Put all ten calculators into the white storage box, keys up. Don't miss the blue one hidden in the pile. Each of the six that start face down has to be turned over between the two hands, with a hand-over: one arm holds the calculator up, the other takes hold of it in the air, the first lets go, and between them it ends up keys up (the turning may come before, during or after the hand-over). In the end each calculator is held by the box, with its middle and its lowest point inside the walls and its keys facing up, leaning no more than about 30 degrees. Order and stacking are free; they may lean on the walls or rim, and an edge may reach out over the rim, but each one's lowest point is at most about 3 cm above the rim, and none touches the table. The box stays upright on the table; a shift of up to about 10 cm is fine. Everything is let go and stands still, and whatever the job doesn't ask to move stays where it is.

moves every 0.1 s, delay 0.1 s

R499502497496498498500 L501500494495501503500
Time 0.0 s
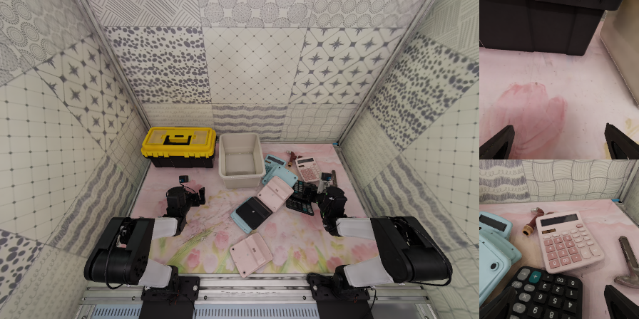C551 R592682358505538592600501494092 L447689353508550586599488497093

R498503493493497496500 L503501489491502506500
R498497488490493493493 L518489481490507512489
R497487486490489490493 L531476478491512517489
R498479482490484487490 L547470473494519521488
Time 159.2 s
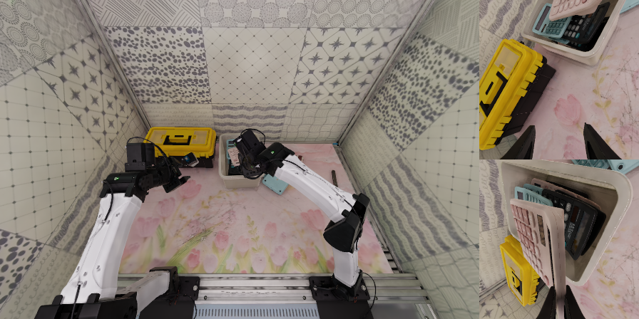C551 R506643358479578559521563425009 L451635341532570564551545426050

R492508515506503499490
R492507513505502500490
R492504509504501500490
R494499505504500501490
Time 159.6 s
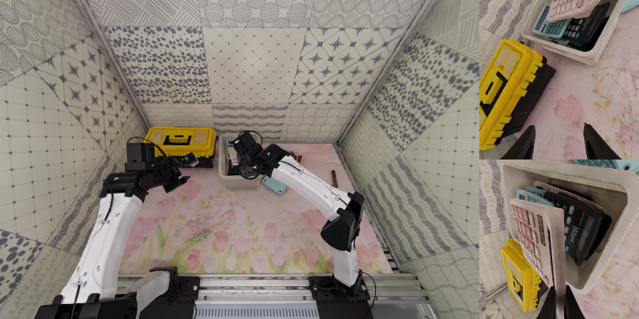C551 R505646361481576562520565426009 L451635341532570564551545426050

R497496503503500501490
R499497502
R501497500
R501497499
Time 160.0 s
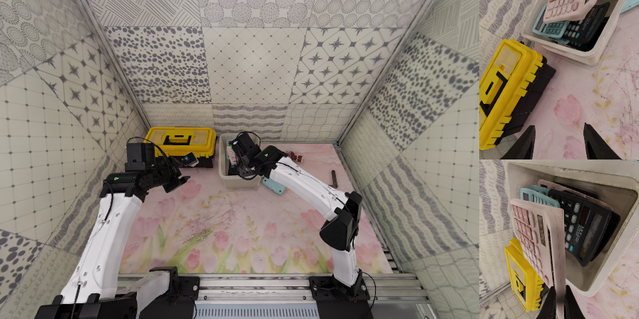C551 R503646362481574564519567428009 L451635341532570564551545426050

R501498499
R501498499
R501498499
R501498499
R501498499
R501498499
R501498499
R501498499
R501498499
R501498500
R500497500
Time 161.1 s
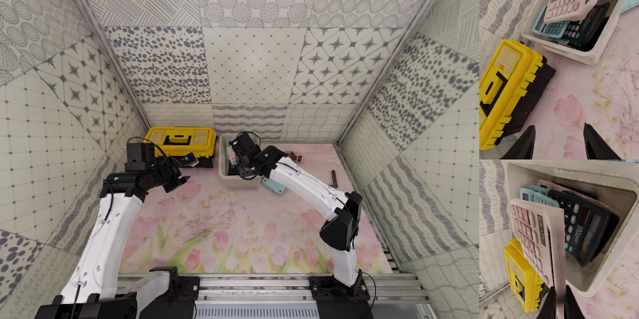C551 R503646362481575564520567428009 L451635341532570564551545426050

R500497500
R500505501498499500490
R499513503497498499490
R499523504496499499490
R498532503495499499490
R499537502495500498490
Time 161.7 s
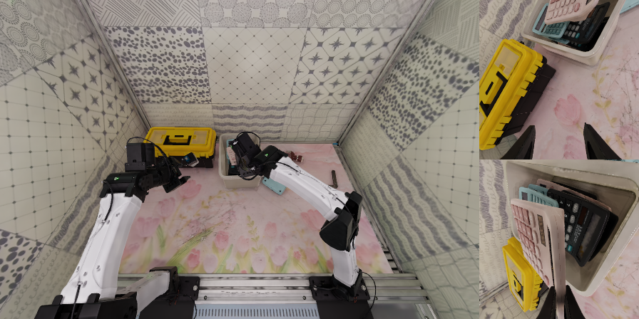C551 R503646362481575564521566428009 L451635341532570564551545426050

R500538501495500498490
R499527503497500499490
R498519504
R498513504498500501540
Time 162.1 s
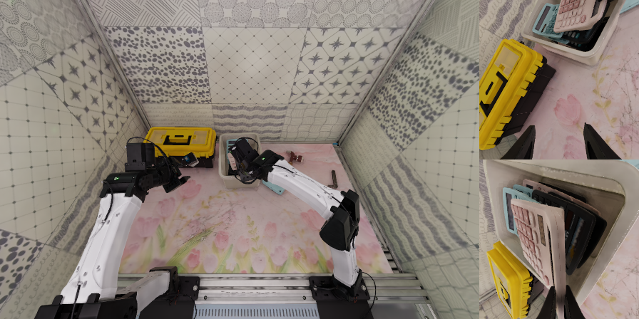C551 R504654361483578561523563426009 L451635341532570564551545426050

R498513504498500501540
R499515502497500500529
R500515501497500499500
R501516500496500499500
